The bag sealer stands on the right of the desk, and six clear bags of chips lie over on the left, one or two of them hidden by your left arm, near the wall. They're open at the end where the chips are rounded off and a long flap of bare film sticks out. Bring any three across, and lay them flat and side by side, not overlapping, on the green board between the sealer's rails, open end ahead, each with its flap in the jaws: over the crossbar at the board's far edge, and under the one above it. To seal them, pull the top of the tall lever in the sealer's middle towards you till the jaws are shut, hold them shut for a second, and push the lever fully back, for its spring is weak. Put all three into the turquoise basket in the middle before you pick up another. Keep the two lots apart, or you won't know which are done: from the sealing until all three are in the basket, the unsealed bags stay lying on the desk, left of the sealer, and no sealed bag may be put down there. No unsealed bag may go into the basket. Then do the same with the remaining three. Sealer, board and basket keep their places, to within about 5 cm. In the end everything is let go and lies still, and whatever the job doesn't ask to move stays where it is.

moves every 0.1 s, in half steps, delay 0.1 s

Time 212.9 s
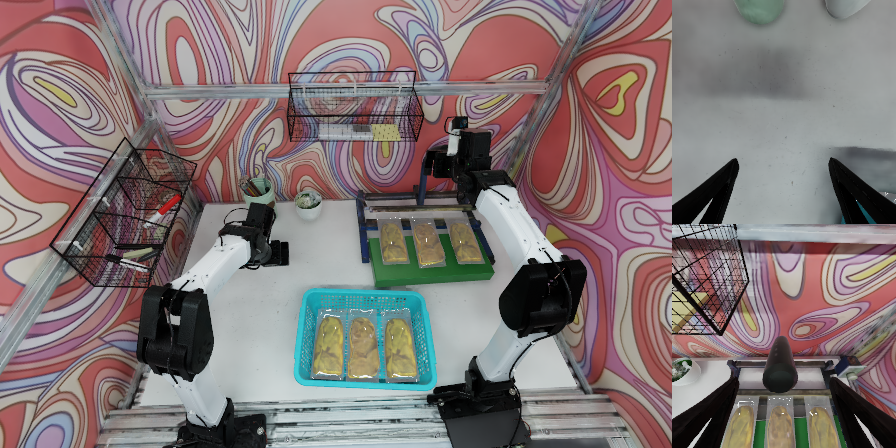C549 R571636426500542591600498500092 L446694382498591542600500506092

R480536455482500500500
R472576467467500501500
R474590475465500499500
R471602478459500501500
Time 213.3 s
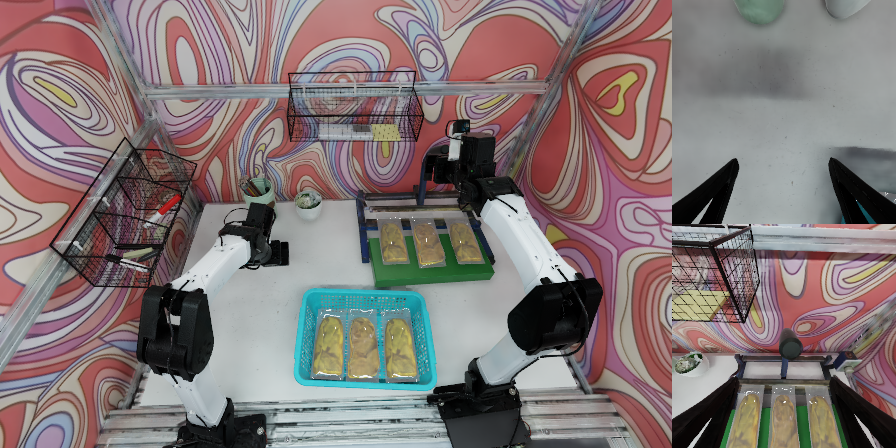C549 R568635418499543590600498502092 L446694382498591542600500506092

R471608482457502501500
R466616485455502499500
R460628486453502498500
R462626484451502498500
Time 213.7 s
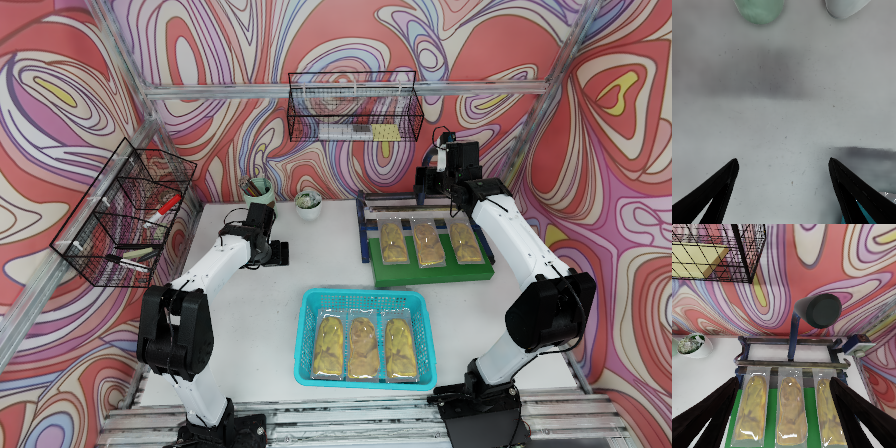C549 R562646415498556583600498504092 L446694382498591542600500506092

R463620481453504500500
R476588485465504499500
R476582485467506499500
R474582483465504499500
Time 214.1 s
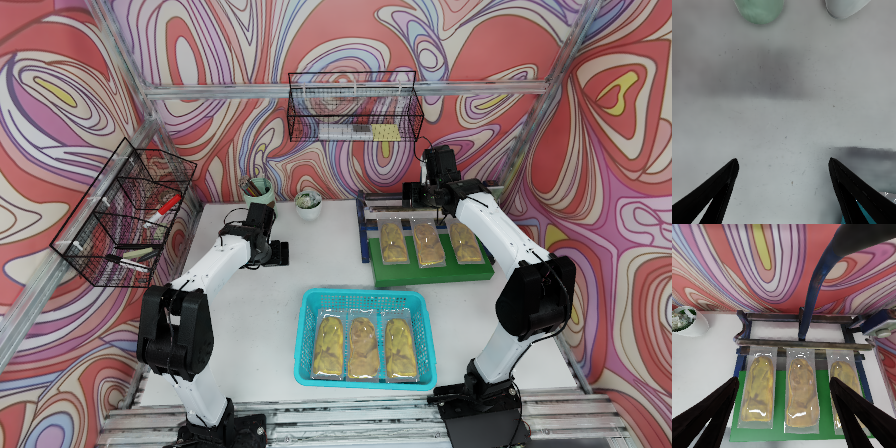C549 R557661414498570571600498504092 L446694382498591542600500506092

R465598481461504498500
R474584483465504499500
R473588479465504497500
R473586477465504499500
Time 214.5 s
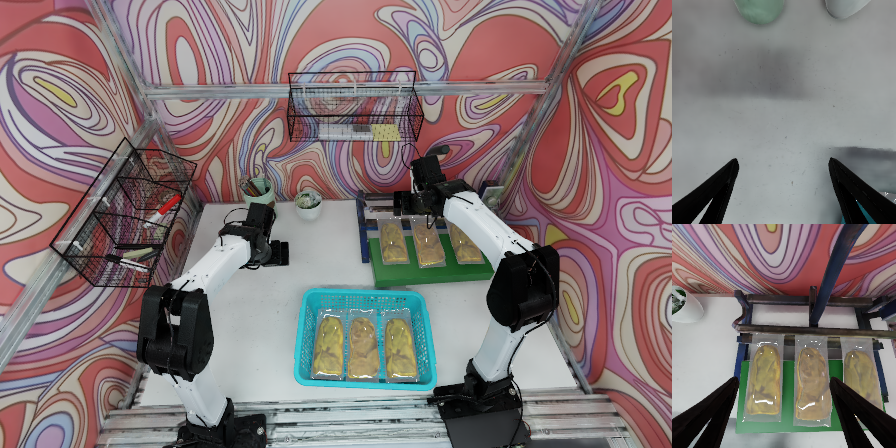C549 R552671412498579562600499504092 L446694382498591542600500506092

R466590477465504499500
R473582477467502499500
R477574476469502499500
R479562478471502500500
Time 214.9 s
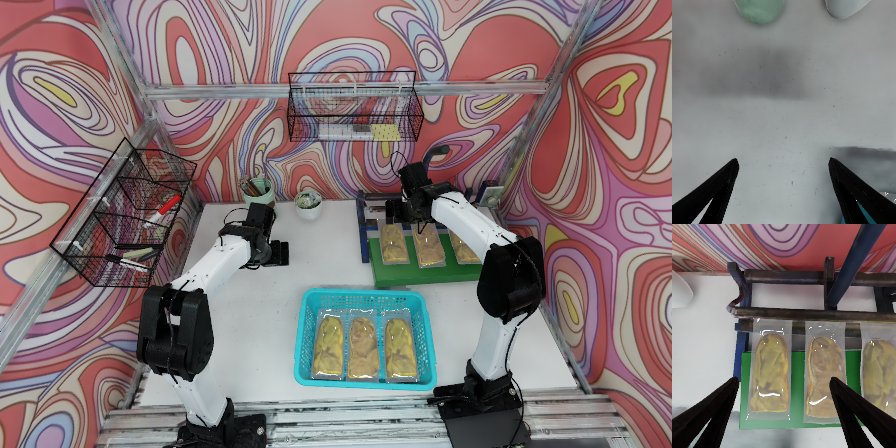C549 R548682410499586551600498504092 L446694382498591542600500506092

R477556478473502500500
R477556476475502499500
R481554478475502499500
R485550479478502501500
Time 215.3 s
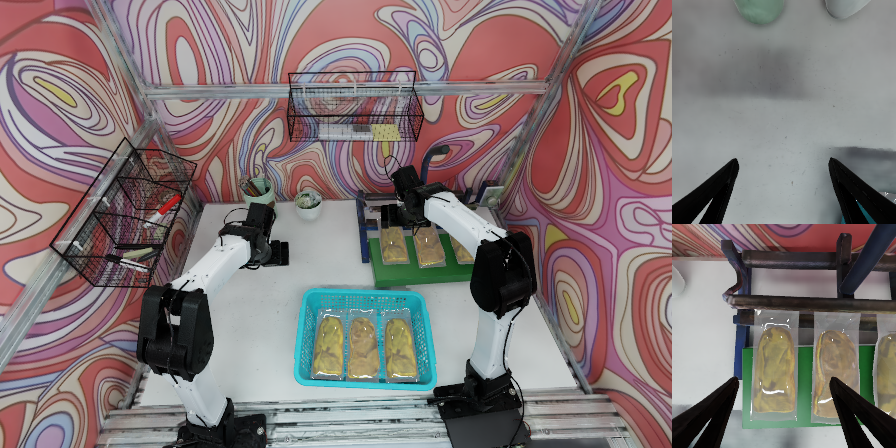C549 R545686409500588547600498504092 L446694382498591542600500506092

R488546480478502501500
R488544480480502500500
R487544478480500500500
R485544479479500498500
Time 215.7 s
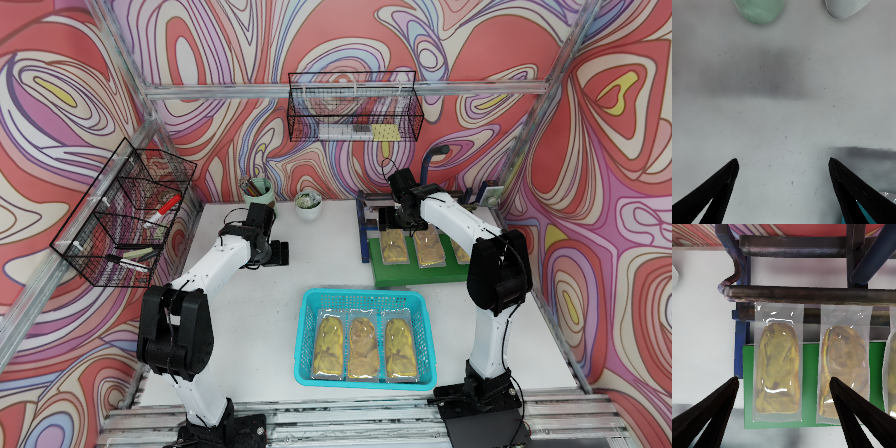C549 R544689409499590544600499503092 L446694382498591542600500506092

R489540480479500498500
R492536481481500498500
R494532483484502499500
R496528482485502499500
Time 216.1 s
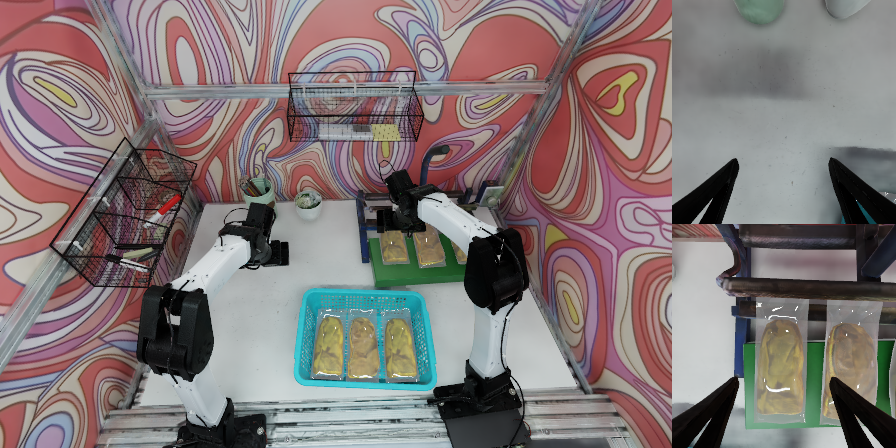C549 R543690408500591542600499504092 L446694382498591542600500506092

R496528482485502499500
R496526482485500499500
R497524486485500499500
R498518490490500500500
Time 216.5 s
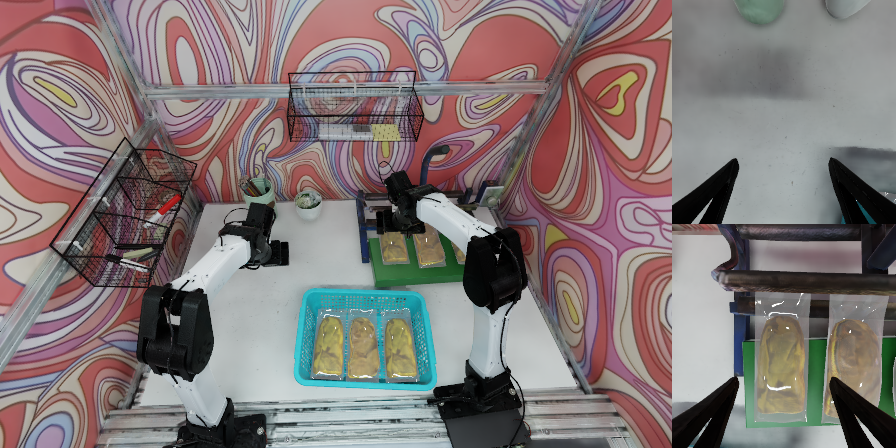C549 R543692407500592539600499503092 L446694382498591542600500506092

R499508494
R499500496
hold
hold
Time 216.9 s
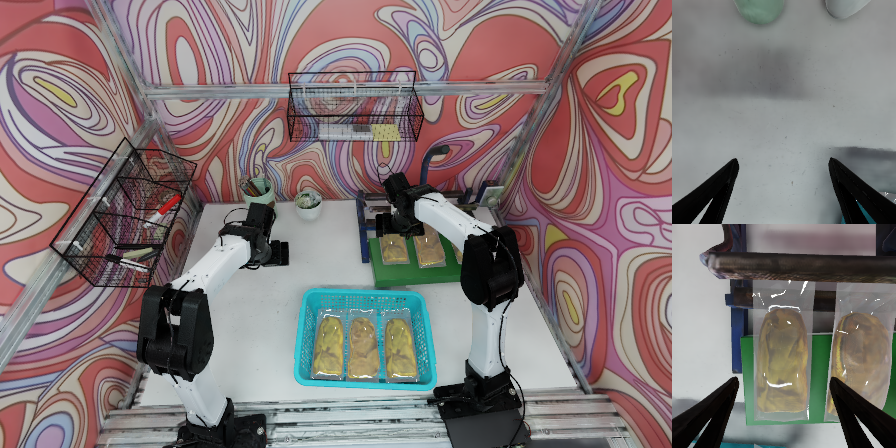C549 R542694406500594535600499503092 L446694382498591542600500506092

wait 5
R500512502
R498524502502502500500
R499546504
R500562502
R502566502
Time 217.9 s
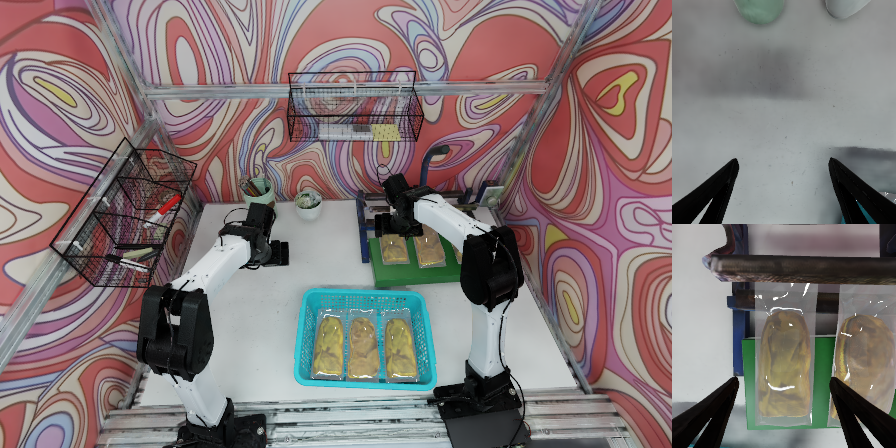C549 R542697407499593536600500503092 L446694382498591542600500506092

R503560503
R503552503
R505546503
R504542501
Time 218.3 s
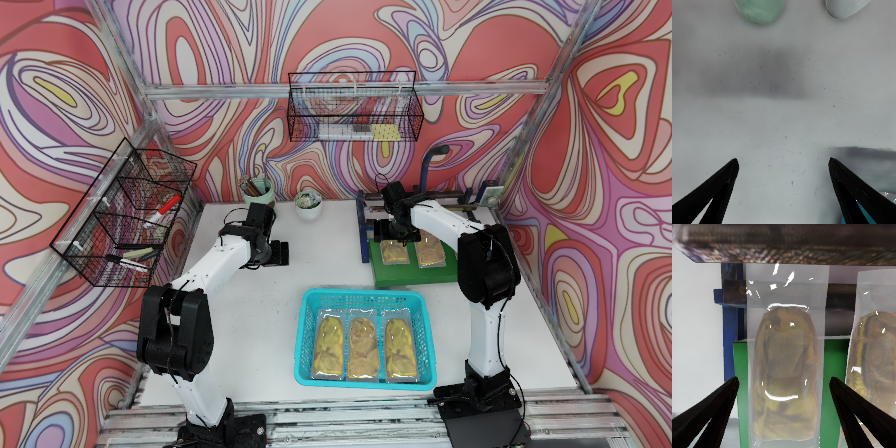C549 R541703407499593536600500503092 L446694382498591542600500506092

R506540501
R506540499
R508542498
R507542496
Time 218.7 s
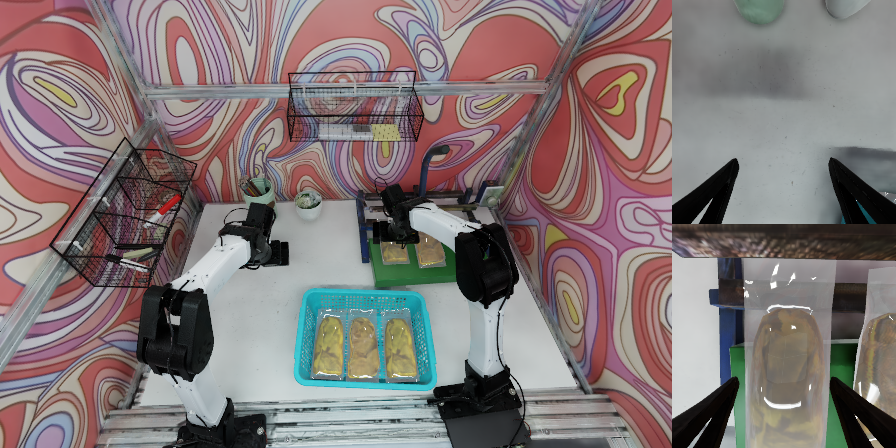C549 R541705408499593537600500503092 L446694382498591542600500506092

R507536494
R509528494
R509524494
R509522492
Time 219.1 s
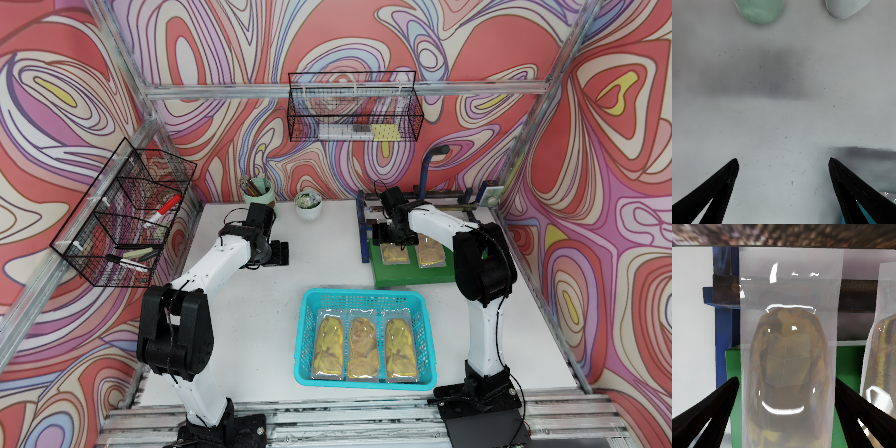C549 R541707408499593537600500503092 L446694382498591542600500506092

R509524492
R509520492
R507512496
R504504501
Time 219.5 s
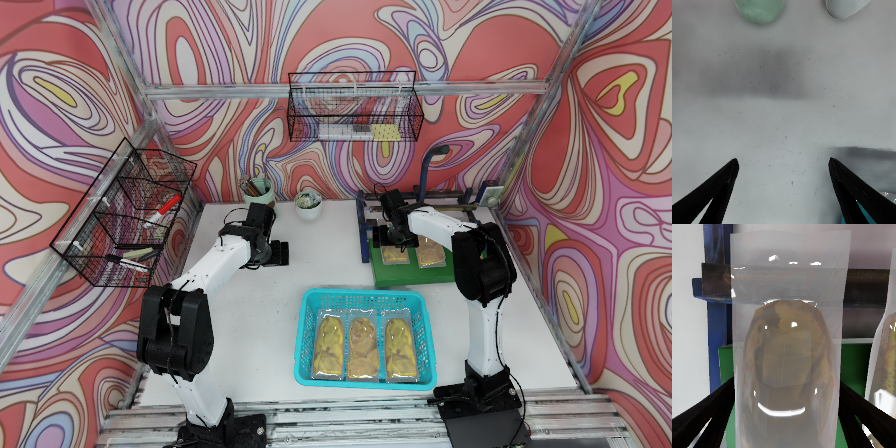C549 R541710407499593536600499503092 L446694382498591542600500506092

R504500501
hold
R502500502500502498460
R502500500500502498460
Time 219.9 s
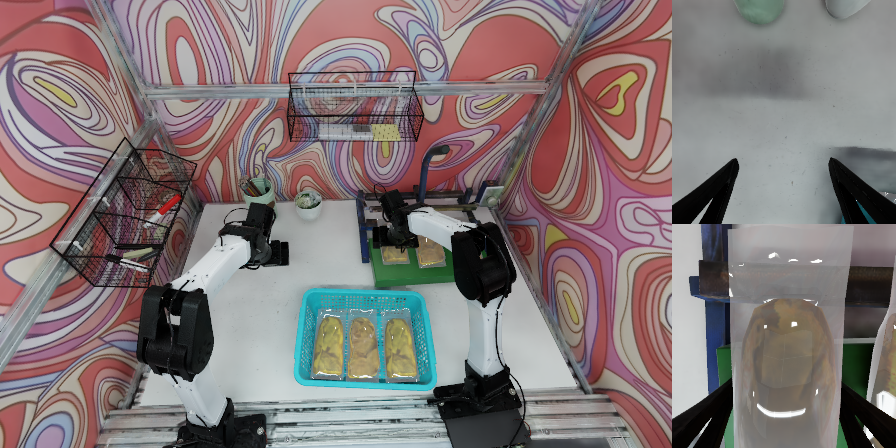C549 R541710407500593536600499503084 L446694382498591542600500506092

R502500500500502498460
R502500502500502498460
R502500500500500498460
R502500500500500498460
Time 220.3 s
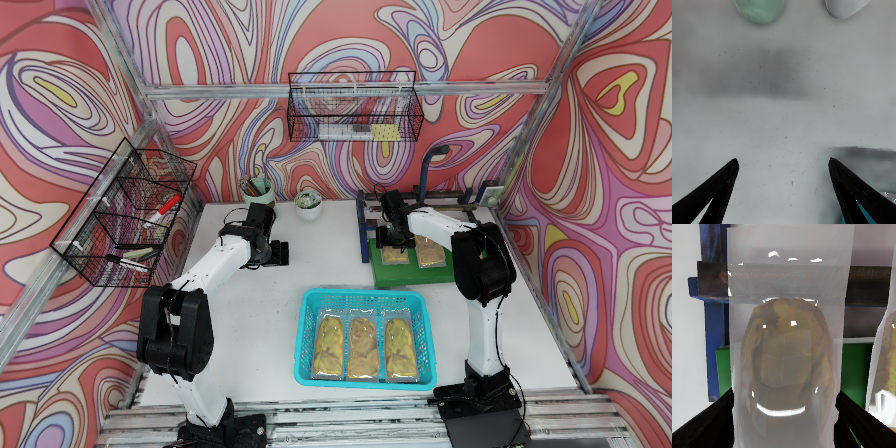C549 R541710407500593536600499502072 L446694382498591542600500506092

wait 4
R501486485
R502472473
R494450446
R485428421498500502490
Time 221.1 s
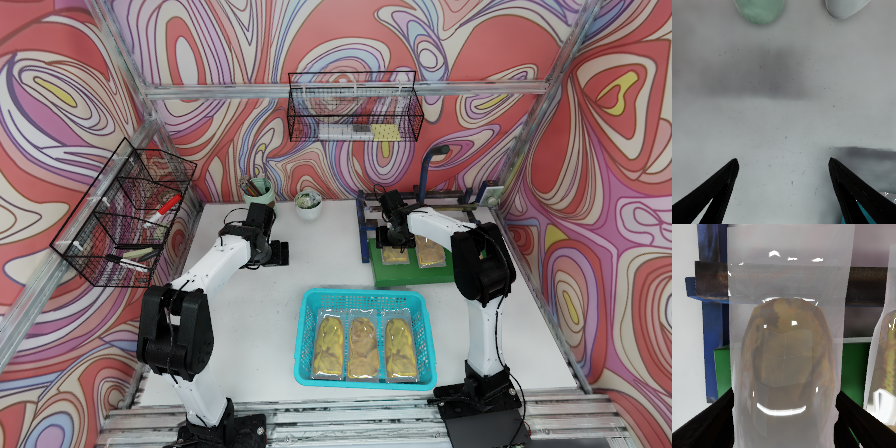C549 R542710407502593536600498502072 L446694382498591542600500506092

R462404410501500506490
R442390420506502511490
R434392430509504512490
R435400434506506511490
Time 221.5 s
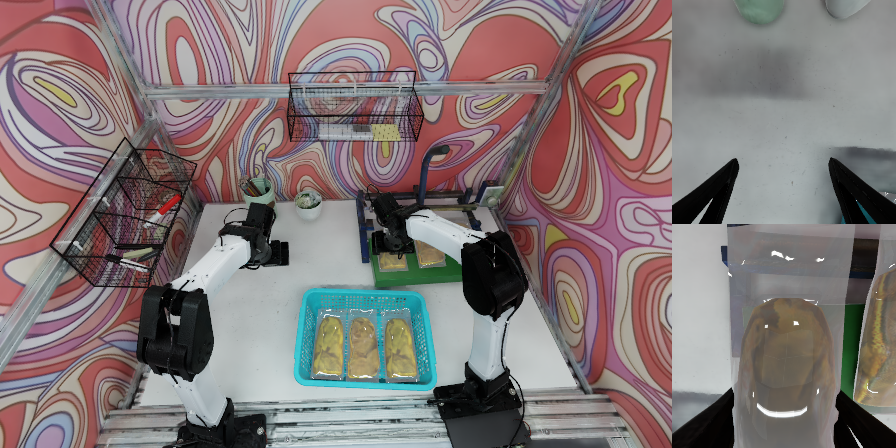C549 R534700392502594533600497504072 L446694382498591542600500506092

R438408440506506511490
R442410441509508512490
R462424455509508512490
R463428453509508512490
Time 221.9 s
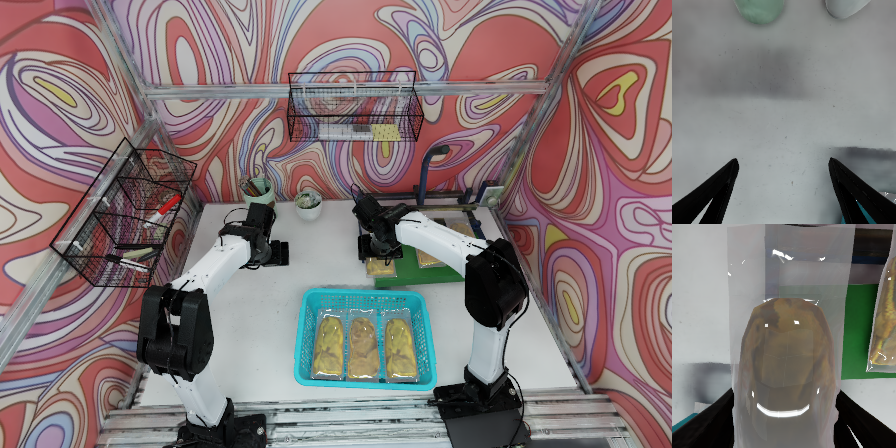C549 R525693384501595533600498504072 L446694382498591542600500506092

R460432449509508512490
R469438462509506512490
R463440453509506512490
R462442447509508514490
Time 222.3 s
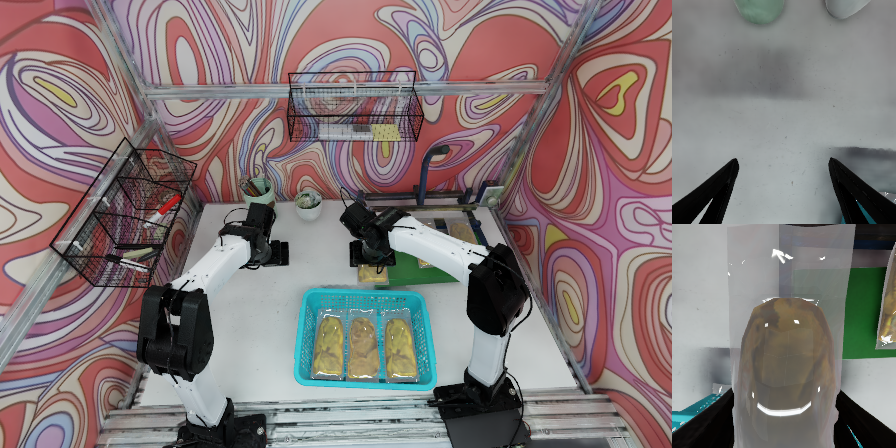C549 R519690376501595532600498502072 L446694382498591542600500506092

R457444436507508515490
R452446429507506515490
R454452428507508515490
R459456431507510515490
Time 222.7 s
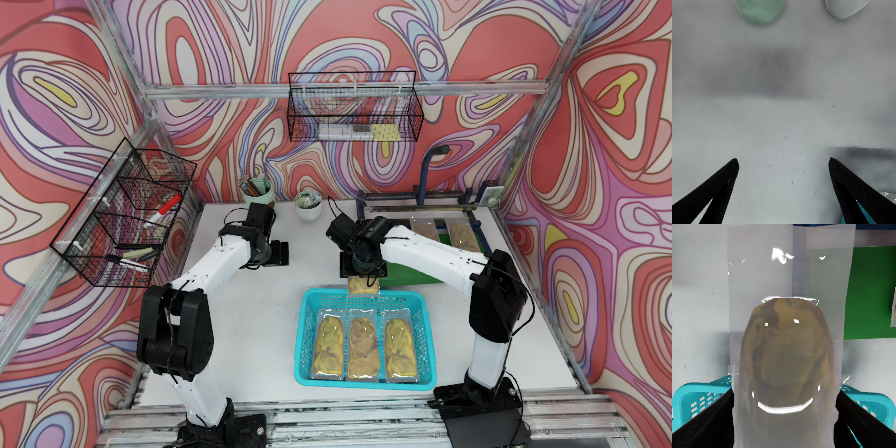C549 R512688366501595532600499502072 L446694382498591542600500506092

R461458431505510515490
R462460430506510517490
R465462432506510517490
R465464432508508517490
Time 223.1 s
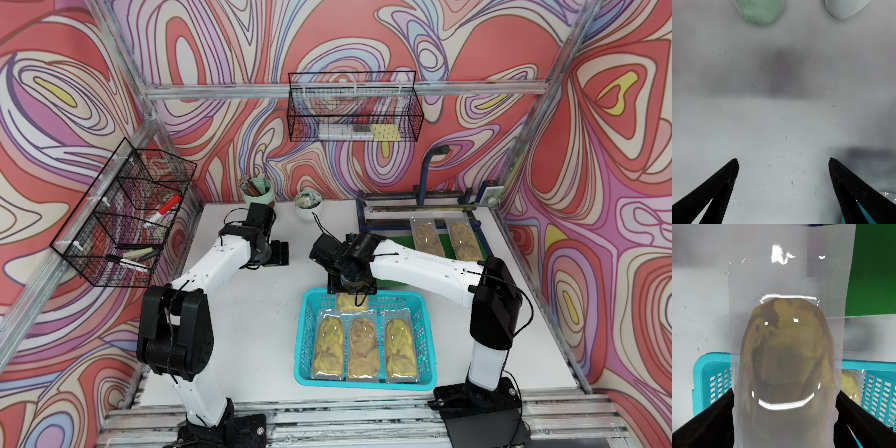C549 R505688355499595533600501500072 L446694382498591542600500506092

R469468431507508515490
R469474431505508513490
R473480430505510513490
R473486432505510513490
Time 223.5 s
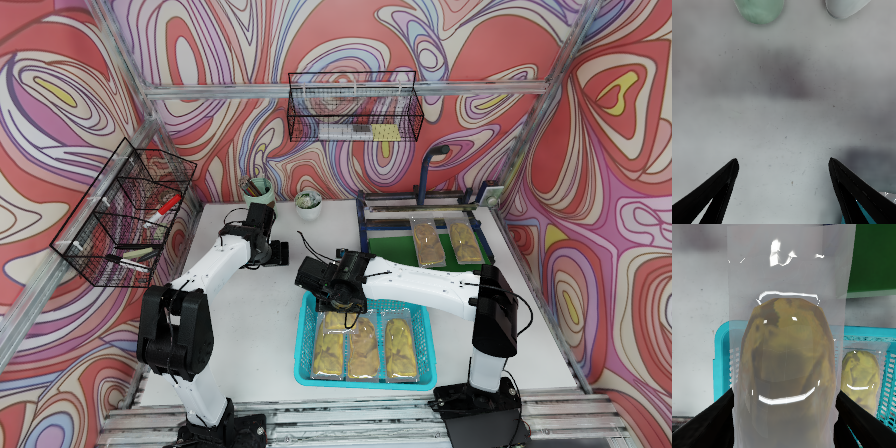C549 R498688343496594534600504500072 L446694382498591542600500506092

R473500432504510511490
R476512436502508510490
R483542450501508506490
R491562467501508504490
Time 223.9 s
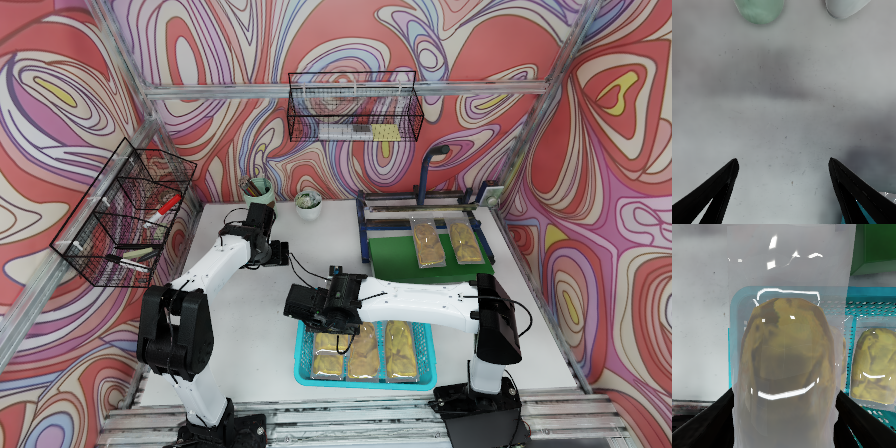C549 R493688331493593535600508499072 L446694382498591542600500506092

R494560483503508503490
R493548495504506507490
R488536501504504509490
R490530502504502509490
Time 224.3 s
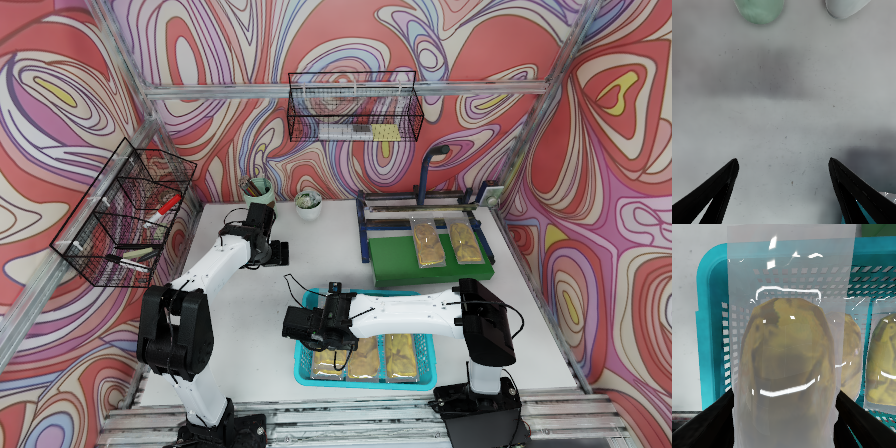C549 R493699328496594535600506496072 L446694382498591542600500506092

R490528502502502508490
R494524501501500506490
R494518501501500506490
R496516499
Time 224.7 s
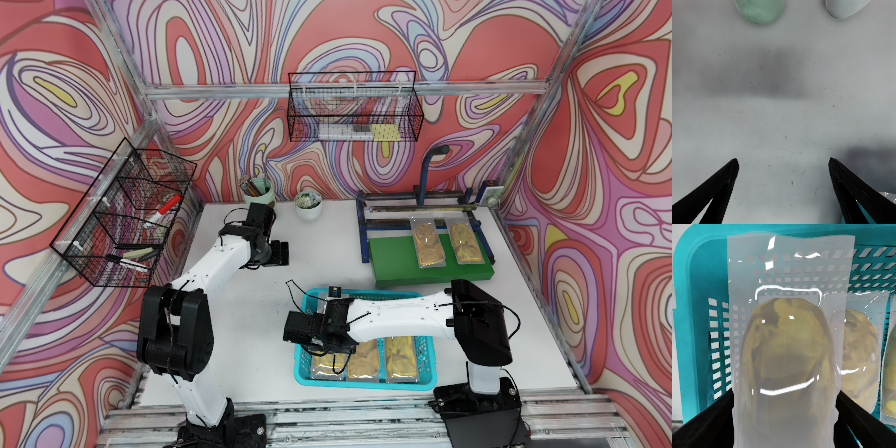C549 R492704328494593536600508496072 L446694382498591542600500506092

R498514498
R500516500
R500516500
R502510500
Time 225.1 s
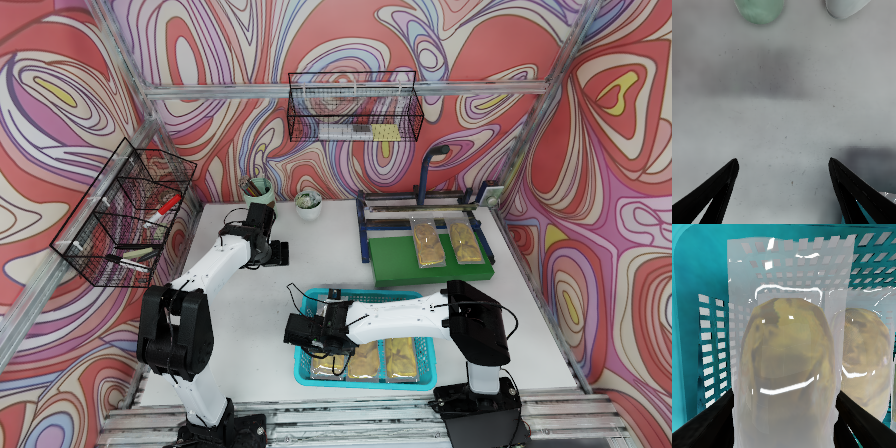C549 R492707328494593536600508496072 L446694382498591542600500506092

hold
hold
hold
hold
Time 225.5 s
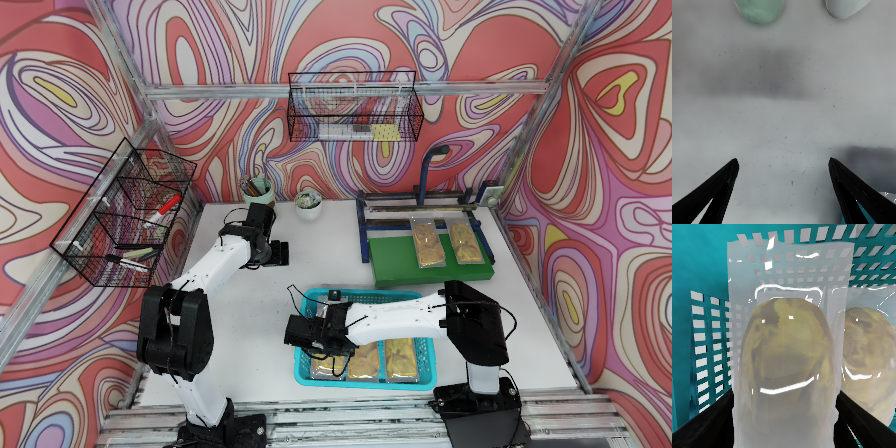C549 R491708328493593536600509496072 L446694382498591542600500506092

R502496500
R500492500
R498490500
R498490500
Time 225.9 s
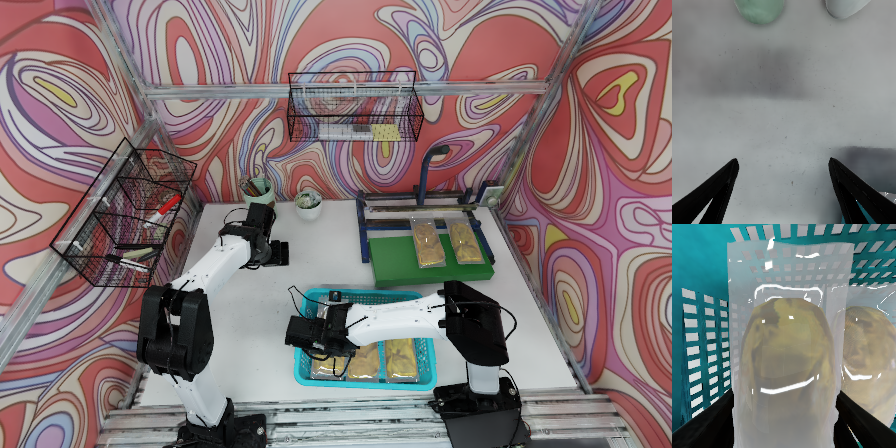C549 R492709328494593536600508496072 L446694382498591542600500506092

R500492500
R500492500
R500492500
R498492498
R498494500
hold
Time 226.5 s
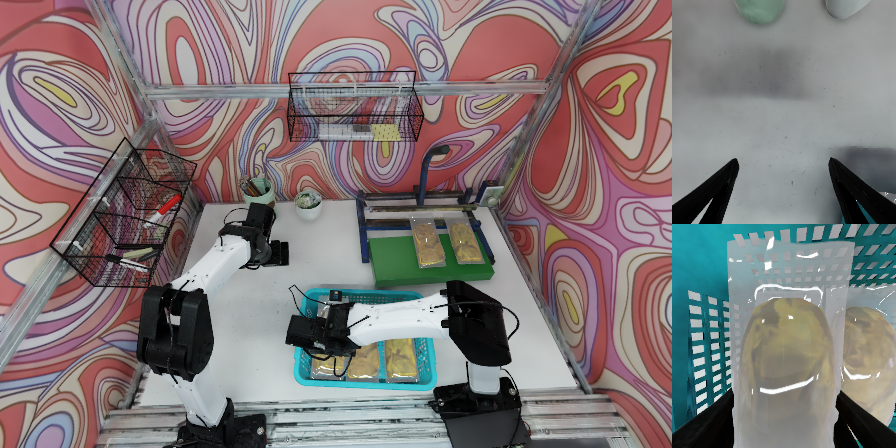C549 R492708328493593536599509496072 L446694382498591542600500506092

hold
hold
R500470500500500500521
R500442500500500500521
R501404504500500500518
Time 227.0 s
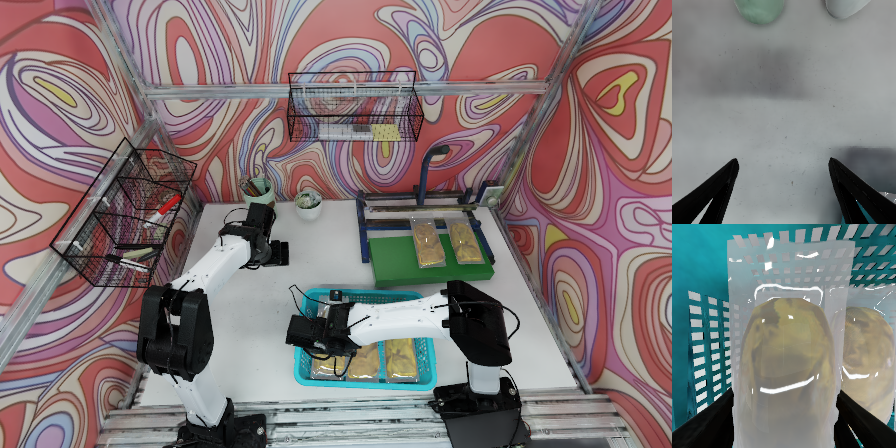C549 R492706328493593536600509496091 L446694382498591542600500506092

R504382507
R523400522
R542430534498500490500
R560466550495498485500
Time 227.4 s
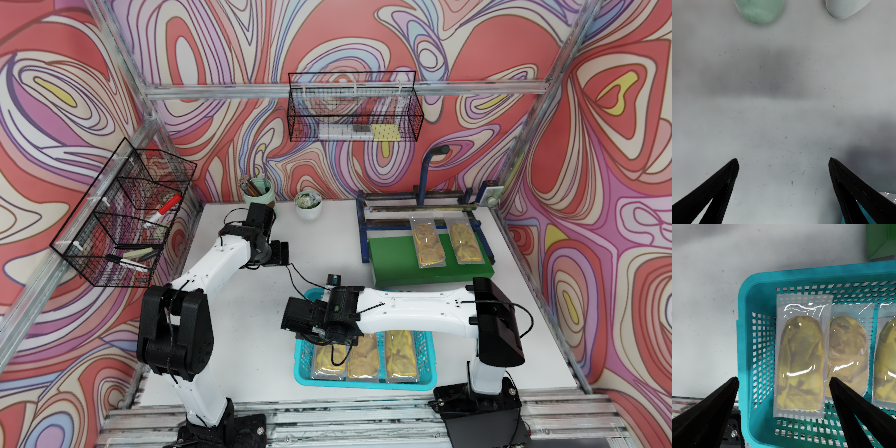C549 R491688331488592537599515495092 L446694382498591542600500506092

R560482561495496485500
R553490558494494489500
R546494551492492491500
R545502546488490492500
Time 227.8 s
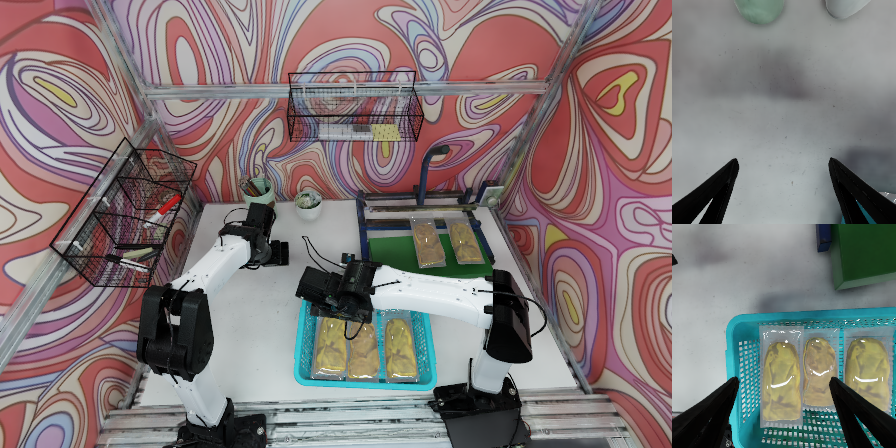C549 R499684341492592538599511492092 L446694382498591542600500506092

R546512543488488490500
R548518541486488491500
R547518539486488493500
R545516537487488495500
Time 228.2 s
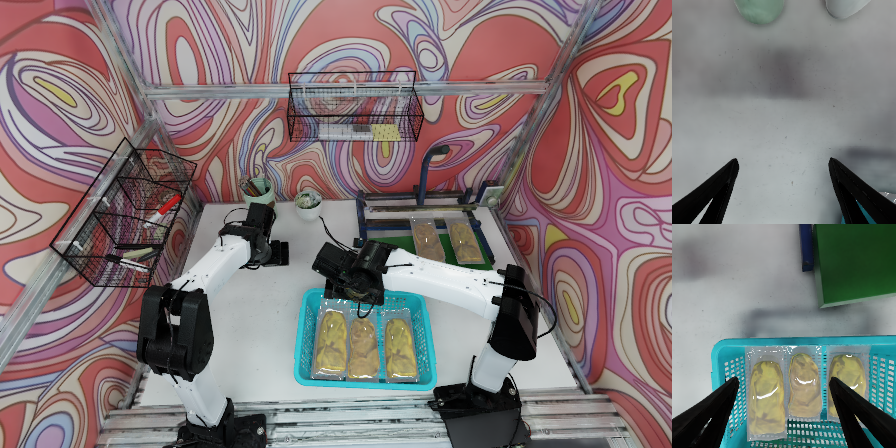C549 R509683352496593536599507492092 L446694382498591542600500506092

R545516537487488497500
R543514538487488499500
R543512538489488498500
R543510538490488500500
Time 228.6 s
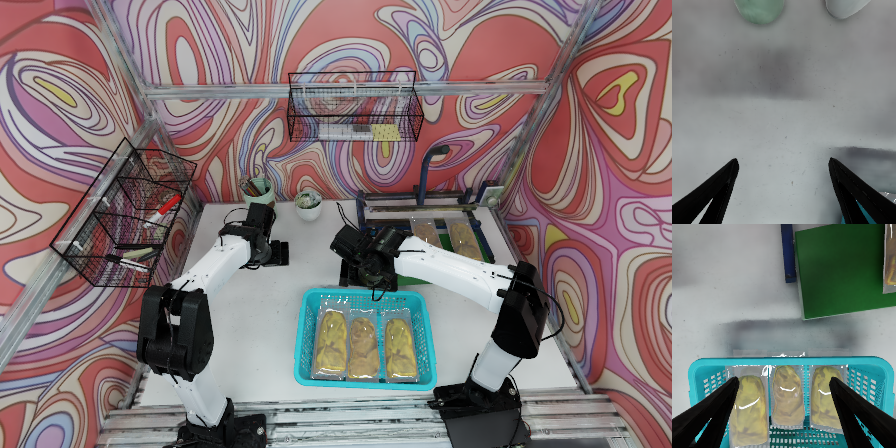C549 R518684359499594533600504492092 L446694382498591542600500506092

R543508538492488500500
R543504538492488502500
R541504538492488502500
R541504540492488502500
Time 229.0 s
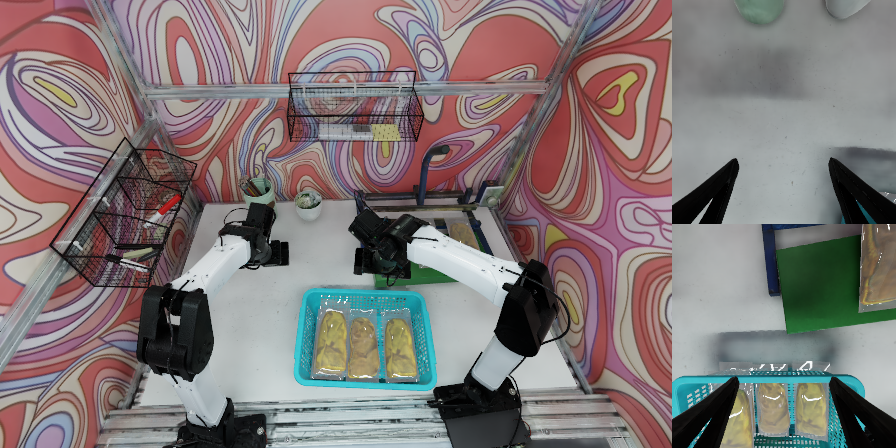C549 R526683366500595532600503492092 L446694382498591542600500506092

R542504542494486501500
R541504546496486501500
R537504549497486503500
R536506554498486502500
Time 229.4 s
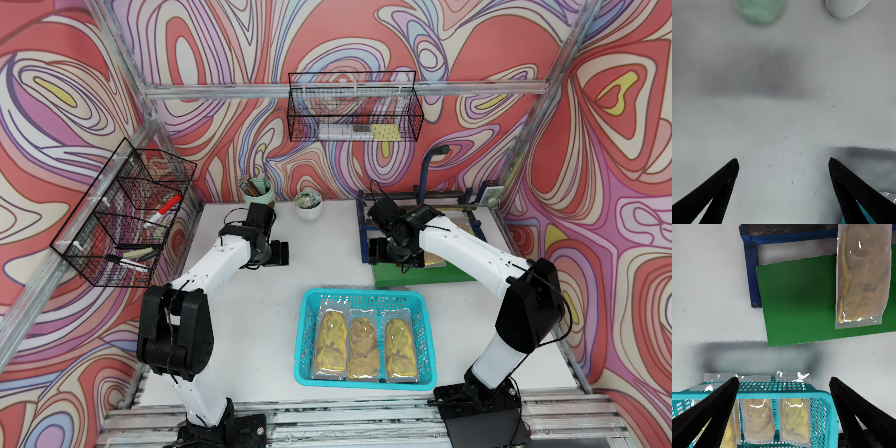C549 R536683373502595530600500493092 L446694382498591542600500506092

R535508558499486504500
R534512564501486504500
R534520570501486504500
R536528572501484504500
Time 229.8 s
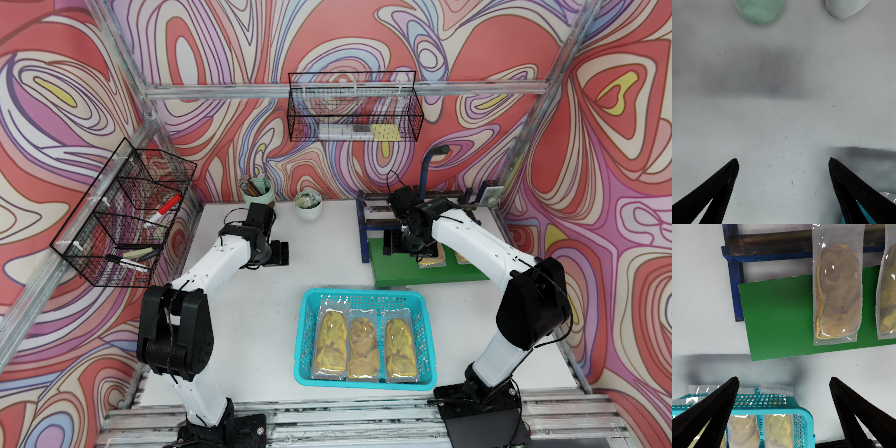C549 R547683382503595532600499494092 L446694382498591542600500506092

R538534574501484504500
R540534573501484504500
R540534573503484503500
R520528557503484505500
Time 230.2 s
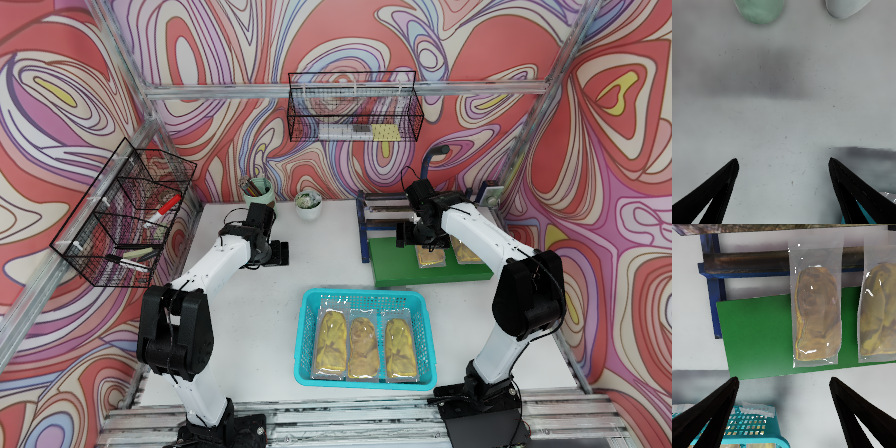C549 R556687390504595532600498495092 L446694382498591542600500506092

R520524555503484505500
R520524553504486507500
R524528554501488506500
R514524544501490506500
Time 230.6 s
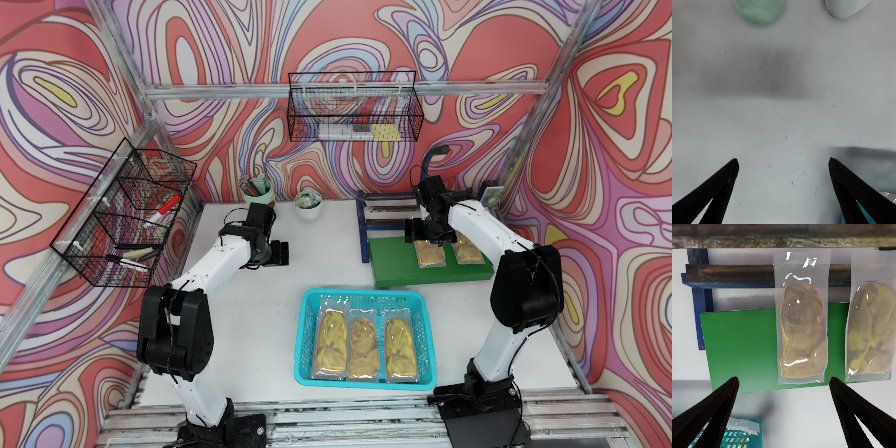C549 R564690396504594533600496498092 L446694382498591542600500506092

R506520540501488506500
R502516536504488507500
R506518538504490507500
R508520535502492508500
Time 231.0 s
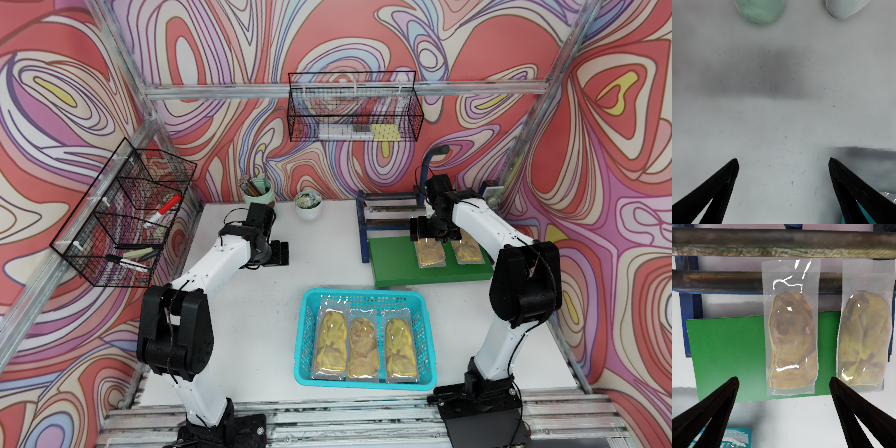C549 R567690399504594535600496500092 L446694382498591542600500506092

R503522532502492508500
R500522531499492506500
R499520531502492508500
R500520531500492508500
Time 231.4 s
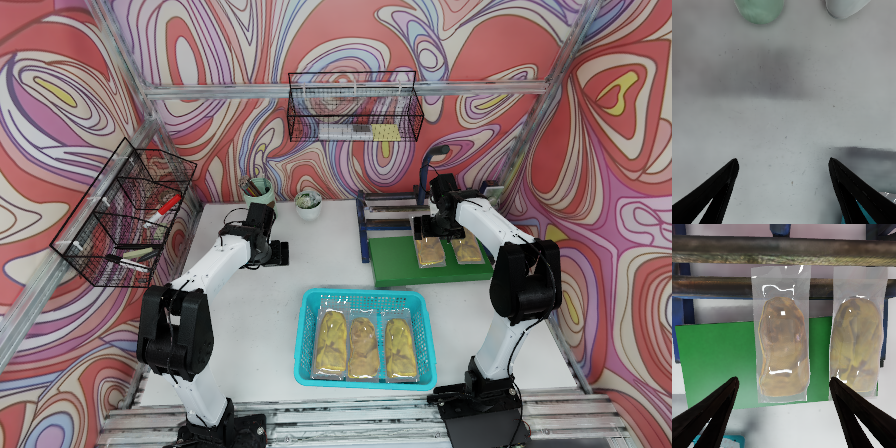C549 R570691401505593535600495500092 L446694382498591542600500506092

R500518529502492508500
R495516526500492508500
R489516523500492508500
R486516521500492508500
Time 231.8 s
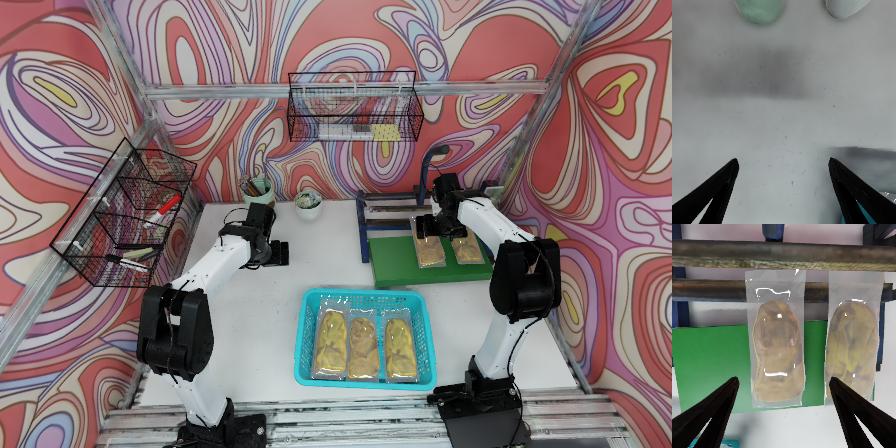C549 R572692402504593536600495501092 L446694382498591542600500506092

R488516519500494508500
R488516519500494508500
R489514515499496506500
R492506510
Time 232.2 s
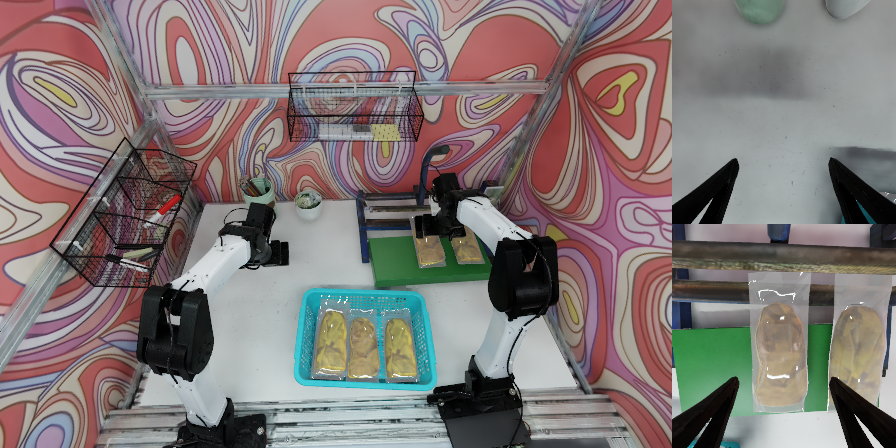C549 R571693404502593535600497502092 L446694382498591542600500506092

R495500505
R498496502
hold
hold
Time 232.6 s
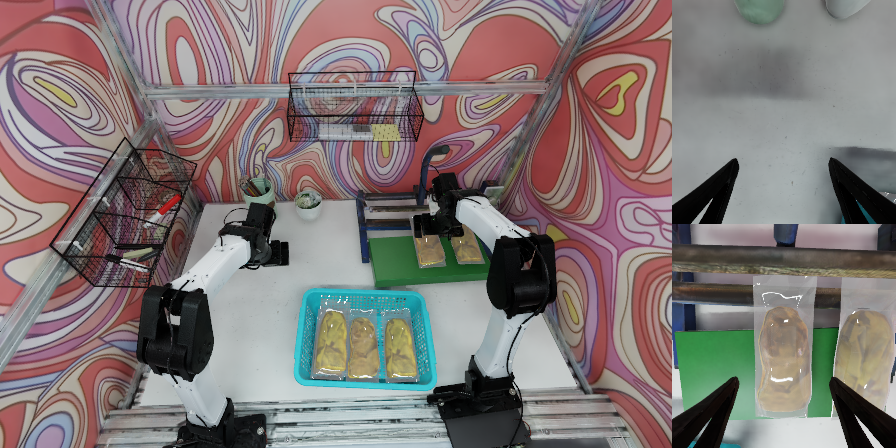C549 R570694405500593536600499504092 L446694382498591542600500506092

hold
R502514500
R503526497
R503548497
R505566493
R505566493
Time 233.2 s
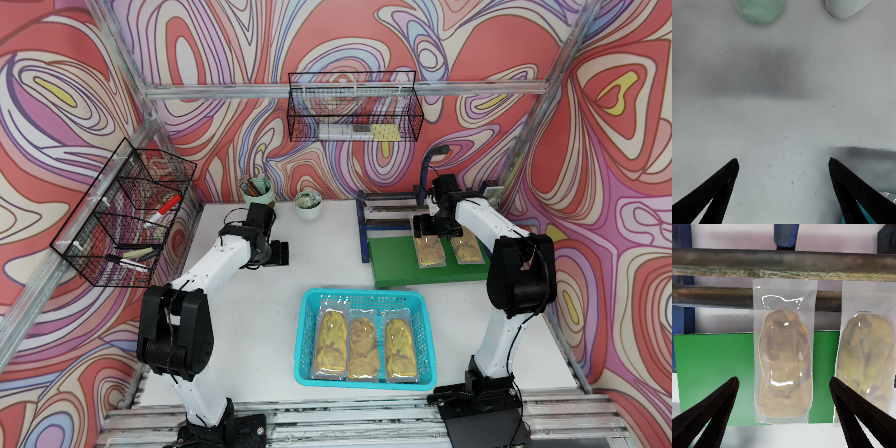C549 R570696406500593537600499503092 L446694382498591542600500506092

R503558497
R502548500
R502542498
R503540495
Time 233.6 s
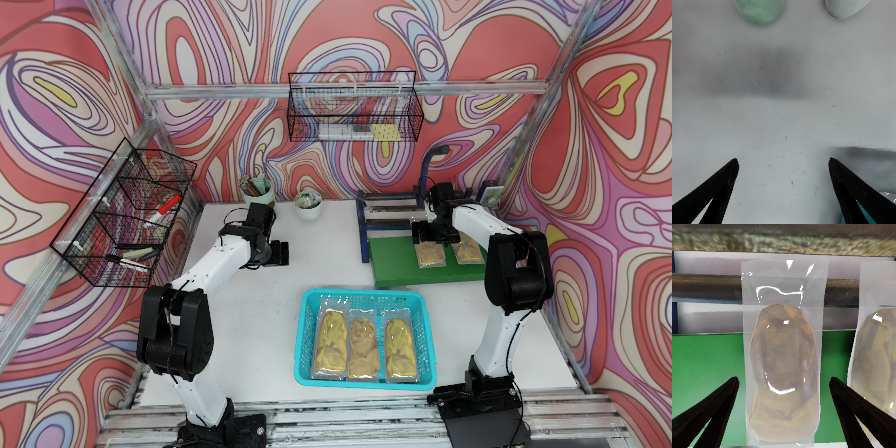C549 R570703406500593537600499503092 L446694382498591542600500506092

R503538493
R502538491
R502538489
R502538489
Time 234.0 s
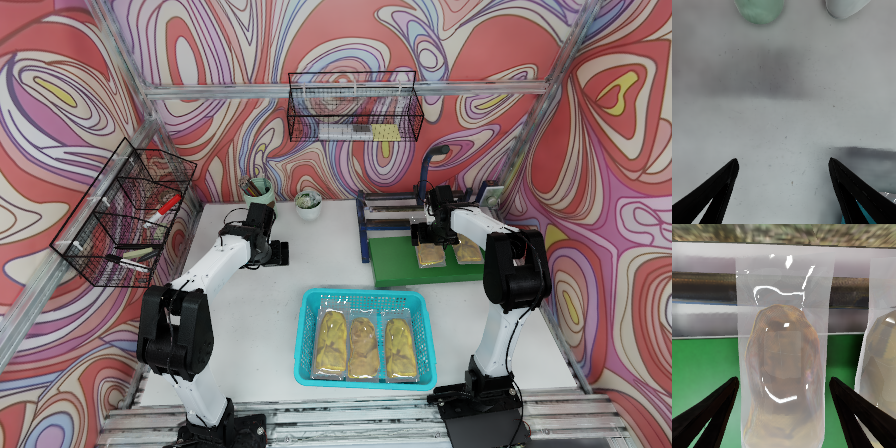C549 R570706407500593538600499503092 L446694382498591542600500506092

R504532489
R503526487
R503522485
R503522485
